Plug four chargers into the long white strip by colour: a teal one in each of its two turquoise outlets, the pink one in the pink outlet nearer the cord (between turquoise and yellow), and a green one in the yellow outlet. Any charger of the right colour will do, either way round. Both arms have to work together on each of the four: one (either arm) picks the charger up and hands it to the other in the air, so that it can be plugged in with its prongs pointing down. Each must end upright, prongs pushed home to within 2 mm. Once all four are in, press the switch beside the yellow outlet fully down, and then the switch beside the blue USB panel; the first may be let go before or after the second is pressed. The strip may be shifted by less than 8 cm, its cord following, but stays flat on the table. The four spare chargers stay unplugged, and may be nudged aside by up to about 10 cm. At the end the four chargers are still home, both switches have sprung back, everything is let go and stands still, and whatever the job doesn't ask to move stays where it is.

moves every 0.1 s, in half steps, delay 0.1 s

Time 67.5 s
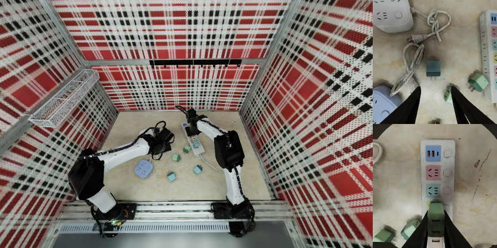C551 R503687379489593535595499532026 L458684347497590544595489529058

R503504497
R501504497
R503504497
R503504497
R501502497
R501502497
R504512494497500499490 L496520518500500506500
R505520490495500498490 L490536538502502510500
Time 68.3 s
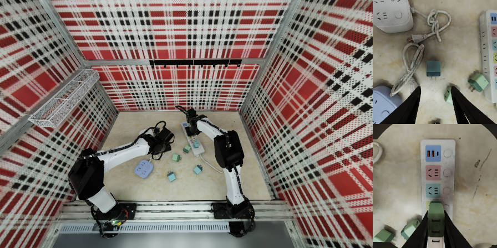C551 R503687379489593535595499532026 L458685347497590544595489529058

R508532482490500495490 L486552554504502516500
R510546475485500495490 L482550566508502516500
R516560467480500492490 L490538555507502512500
R517574460477500489490 L497528539503502509500
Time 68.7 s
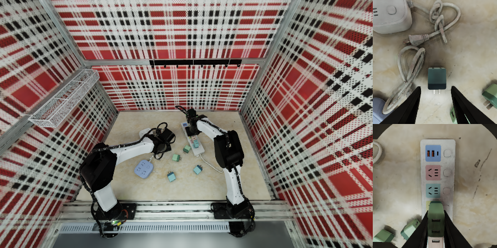C551 R503687379489593535595499532026 L456695352490590542595496529058

R515572460478500491490 L501524525501502508500
R515570460478500491490 L500524517498502507500
R517570460478500491490 L496522512498502507500
R515570460478500491490 L495518510498502505500
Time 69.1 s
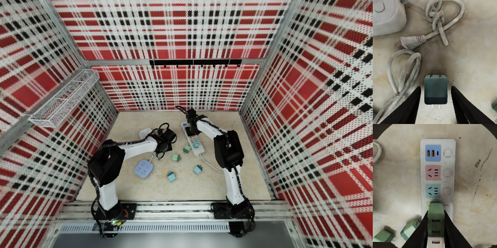C551 R503687379489593535595499532026 L456700355488591541596500529058

R514556467482500492490 L495510510
R509544473485500495490 L498504511
R509536478488500496490 L498502511
R506524483492500496490 L498502511
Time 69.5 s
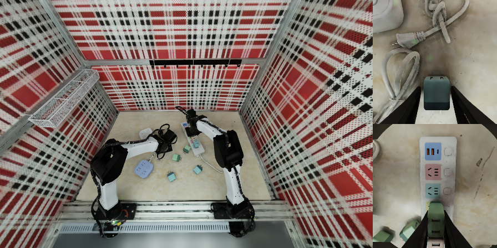C551 R503688379489594534595499532026 L456702355487591540596501528058

R505522483492500496490 L497500510
R503516486495500498490 L497500510
R505510490 L497498510
R504506492497500499490 L496500508
R502500495500500500490 L496498508
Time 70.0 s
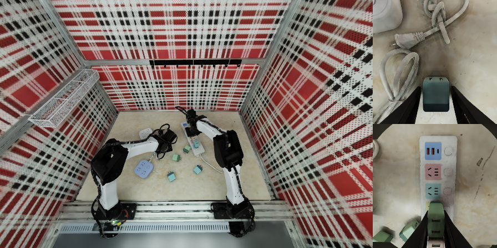C551 R503688379489594534595499532026 L456702356487591540596501528058

R501496497 L498500505
R501496497
R501496497
R501496497
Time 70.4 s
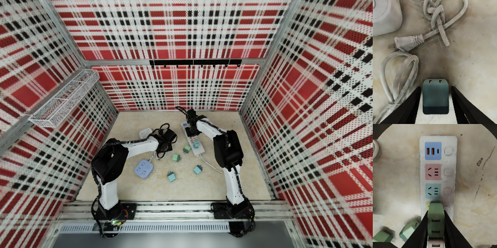C551 R503688379489594534595499532026 L456702356487591540596501528058

R501496497
R501494497
R499496498
R501496497
R501496497
R501496497
R501496497
R501496497
R501496497
R501496497
R501496497
R499498498500500500524 L499500498498500501460
R500498500500500500525 L499500498498500501460
R500484500504500501522 L499476498506500498461
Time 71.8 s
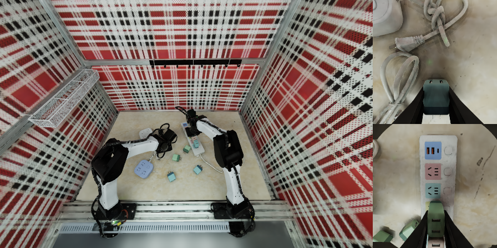C551 R504689377491595531595499532049 L455702356486591540596502528039

R496464512513500506500 L500452500511500494462
R494442517520500508500 L500418500519500489462
R492422520523500511500 L499388498526502484490
R487404516526498514500 L498388490536512483490
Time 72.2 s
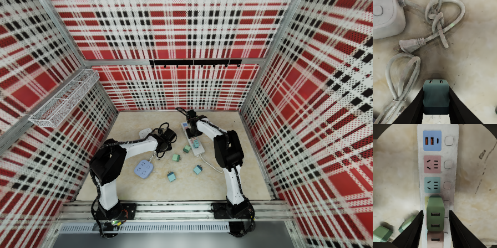C551 R504688376491595530595499532050 L455698356488590543596499528039

R482398509524496515500 L500406483543520482490
R469412486511490517500 L500438477545530484490
R459430464498484518500 L508450480547534483490
R445440448489478521500 L519446487550538480490
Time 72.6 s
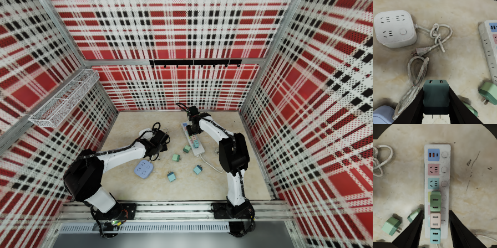C551 R504677373487593533594501533050 L451688351498581558598489518039

R436438440485474524500 L529436492555540476490
R432432437484472527500 L542428491556544473490
R434426435484472527500 L548428491556544473490
R436428434484472527500 L560424489558546472490
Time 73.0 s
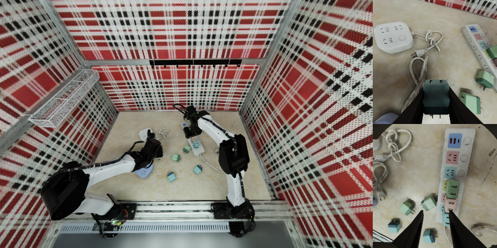C551 R497672363478596518590513542050 L450685347514568572598482499039

R434430430484472525500 L565424485558546472490
R435434428482472526500 L574420481558546472490
R435434428480472527500 L578414480560546472490
R440442428480474527500 L585410477561546469490
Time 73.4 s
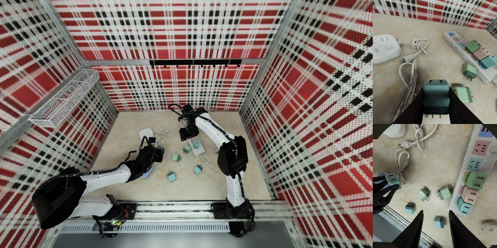C551 R489665352469595503583525551050 L456683344532552579595478476039

R444450433479476525500 L587410475559544470490
R455466453486482520500 L570424481548534474490
R460472466490484519500 L563428479544532475490
R464480477491486516500 L558428477542530476490
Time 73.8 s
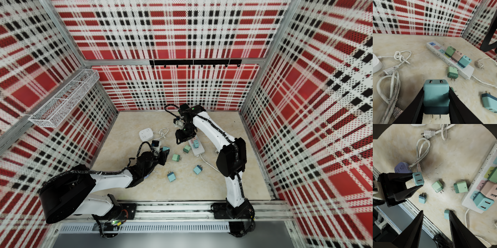C551 R485660344463593493577535554050 L464678342546536581588477459039

R465482481493488515500 L556434473539530479490
R466486489497490514500 L548440474534526481490
R469494492497492514500 L540442477531524480490
R471494498498492513500 L536446476527522482490
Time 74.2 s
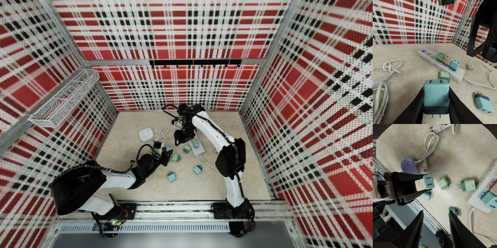C551 R483657340461591487574539555050 L470675340555524580583479449039

R473494501500494513500 L533452473526522484490
R474494503500494513500 L532454471524520485490
R474494503502494512500 L528456473522520485490
R471494502500494513500 L526458473520518486490
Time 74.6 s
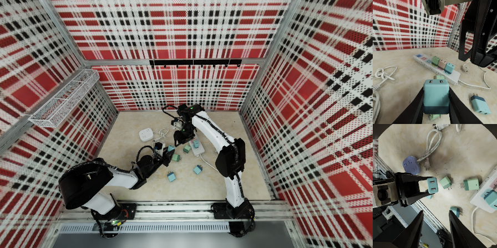C551 R482657339461591485572541555050 L474673339561516578579480442039

R470494500500492513500 L526458473521518488490
R471494502500494513500 L522460473519516489490
R474496505502494512500 L519464476516514490490
R475496507502496510500 L513464478513512489490
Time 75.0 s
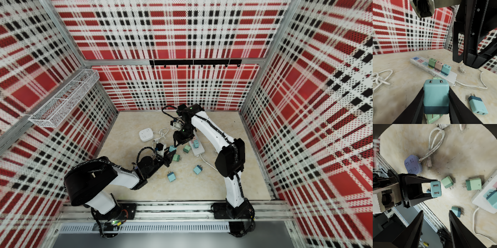C551 R482656338460590483572542556050 L476672339563513577577482439039

R476498509502496510500 L511468479511512490490
R476498509502496512500 L511470479511512490490
R476498509504496511500 L511472479510512492490
R477498508503496509500 L509476484508510493490
